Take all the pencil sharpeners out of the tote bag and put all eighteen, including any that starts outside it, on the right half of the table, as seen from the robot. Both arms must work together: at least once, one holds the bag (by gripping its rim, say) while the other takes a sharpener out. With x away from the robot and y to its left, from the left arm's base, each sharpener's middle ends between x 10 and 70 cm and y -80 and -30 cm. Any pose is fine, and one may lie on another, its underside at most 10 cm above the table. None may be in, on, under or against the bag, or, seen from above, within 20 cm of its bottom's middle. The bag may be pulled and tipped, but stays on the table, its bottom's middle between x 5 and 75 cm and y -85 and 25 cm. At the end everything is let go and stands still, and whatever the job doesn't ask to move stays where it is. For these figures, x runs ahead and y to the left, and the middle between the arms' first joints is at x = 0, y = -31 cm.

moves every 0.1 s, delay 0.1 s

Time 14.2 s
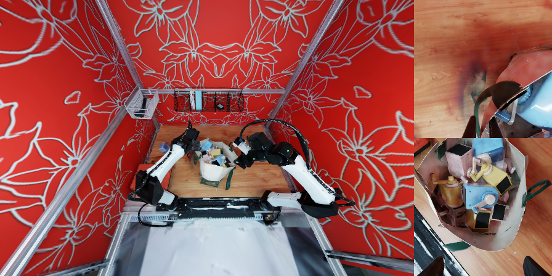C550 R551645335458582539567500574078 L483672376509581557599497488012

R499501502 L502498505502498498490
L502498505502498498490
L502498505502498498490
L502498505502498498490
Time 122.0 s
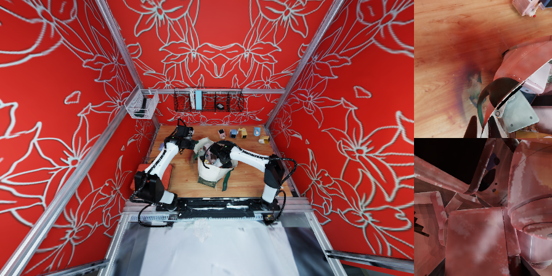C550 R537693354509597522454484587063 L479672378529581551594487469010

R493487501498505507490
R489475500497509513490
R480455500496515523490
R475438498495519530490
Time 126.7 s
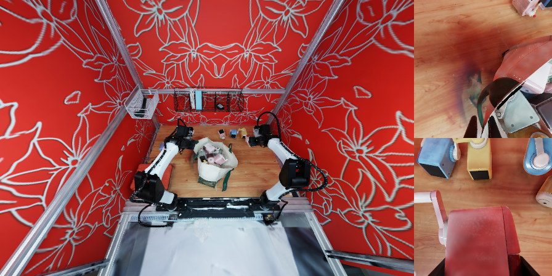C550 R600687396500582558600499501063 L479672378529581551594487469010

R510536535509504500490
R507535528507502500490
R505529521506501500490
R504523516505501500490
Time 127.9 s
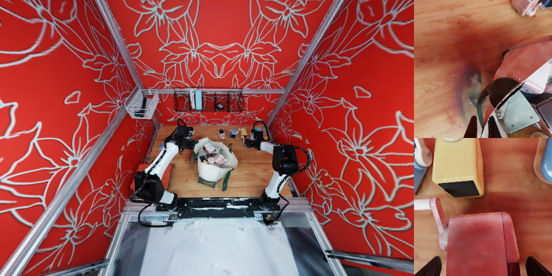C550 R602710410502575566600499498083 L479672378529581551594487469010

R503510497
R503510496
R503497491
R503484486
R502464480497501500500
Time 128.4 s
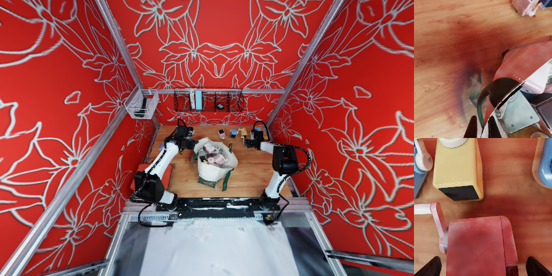C550 R602709410502575566600499498083 L479672378529581551594487469010

R501443477
R493425472497498500500
R484418469495495500500
R471425461491491500500
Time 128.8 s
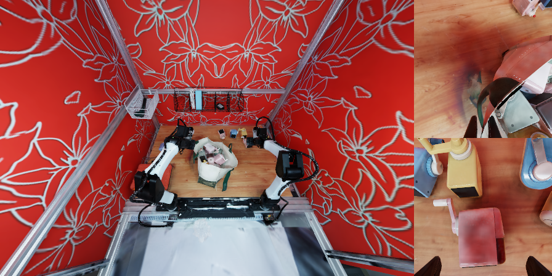C550 R603698405503576565600499497083 L479672378529581551594487469010

R459438451486488499500
R449450443481484498500
R448454439479483498500
R451455436480483497500
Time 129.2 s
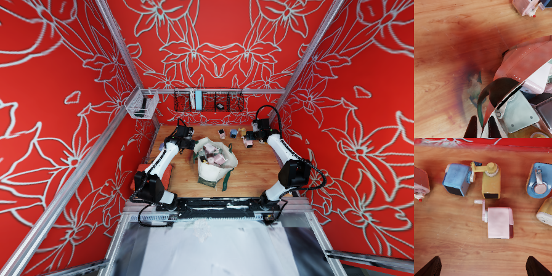C550 R593673398497578562600498506083 L479672378529581551594487469010

R452455434480483497500
R450462430482481496500
R449469429483479496500
R447485428484477496500
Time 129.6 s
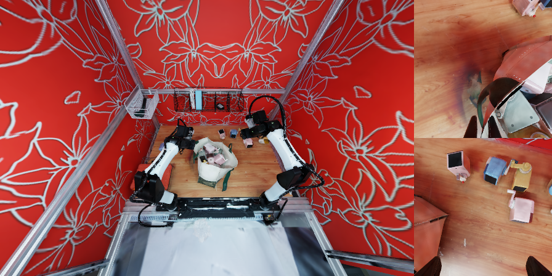C550 R573652383487584552596498528083 L479672378529581551594487469010

R447493428486476496500
R445498430489475497500
R444496431493474498500
R445491434497474500495
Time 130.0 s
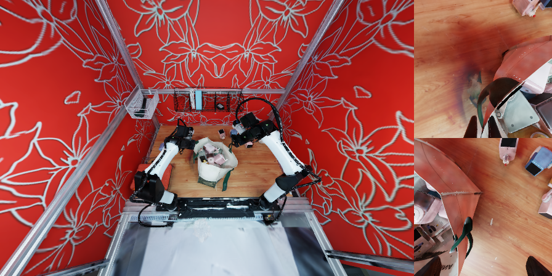C550 R556649367479589540587498549083 L479672378529581551594487469010

R446487436499474502495
R456485444500478503500
R464485452500481503500
R482488469500489502500
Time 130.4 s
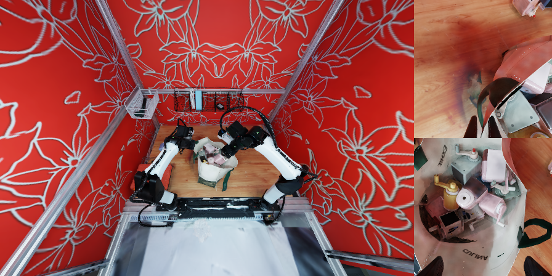C550 R535648349468590531567498574079 L479672378529581551594487469010

R495492481499495501500
R503496489
R504496491
R505497492
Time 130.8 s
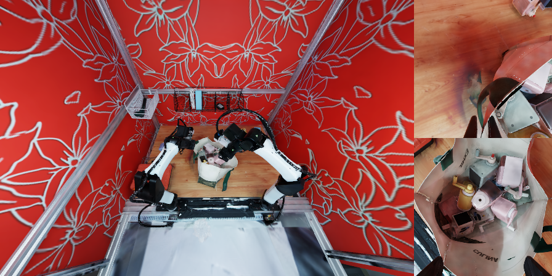C550 R531646344465589530562498578079 L479672378529581551594487469010

R505497492
R504497493
R503496494
R502496495
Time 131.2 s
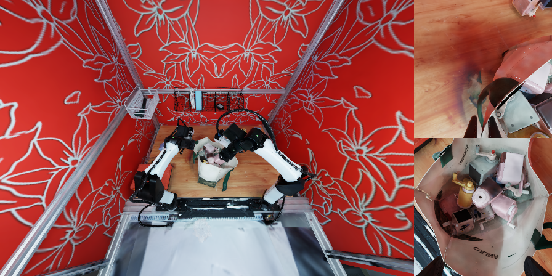C550 R532646344466590529562498578079 L479672378529581551594487469010

R501497497
R500497498
R500498498
R500498499
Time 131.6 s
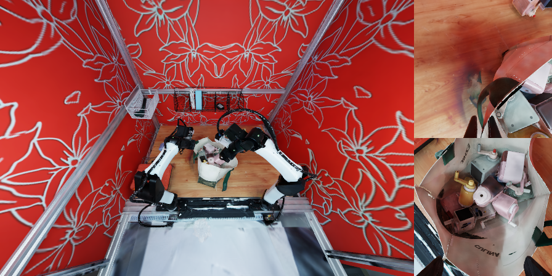C550 R532646343466590528562499578079 L479672378529581551594487469010

hold
hold
hold
hold
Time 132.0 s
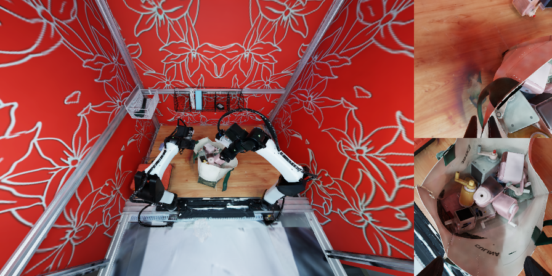C550 R532645342465589528562499578079 L479672378529581551594487469010

R495511504499505500500
R491521508498510499500
R485537515497519499500
R480548521497526499500
R476556528499531501500
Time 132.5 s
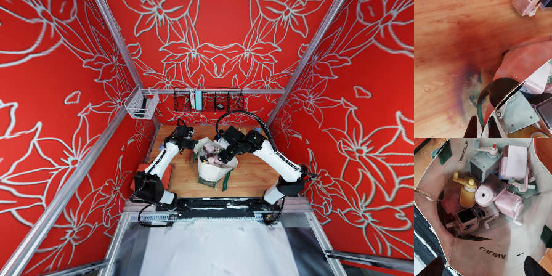C550 R530651342468591528569502573079 L479672378529581551594487469010

R473561533501534502500
R472562535504536504500
R472560536506536506500
R475552533508533507500
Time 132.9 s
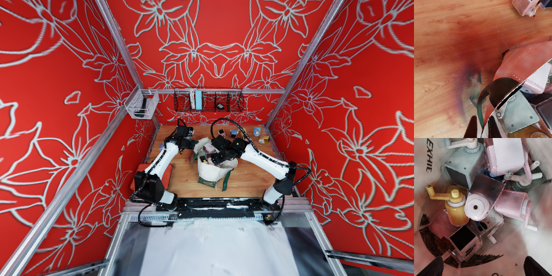C550 R523669346478592533587503549079 L479672378529581551594487469010

R478544532508529508500
R486529524507520506500
R492517519506513503500
R497509514505508501500
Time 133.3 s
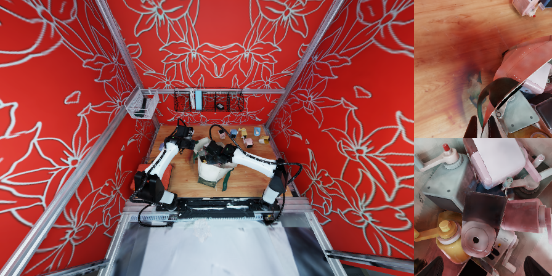C550 R517681351481589541596507529079 L479672378529581551594487469010

R499509510504505499500
R501510508503504497500
R502511507502503497500
R503512505501502496500
